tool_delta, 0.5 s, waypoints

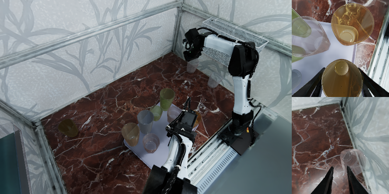R 302 632 810, 2 89 46, 93 -19 31, 33. L 183 678 287, 26 86 44, 86 1 -51, 72. Camera 759, 0 80 60, 100 0 0

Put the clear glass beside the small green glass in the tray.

R497502501499498499499 L520500495499508501495
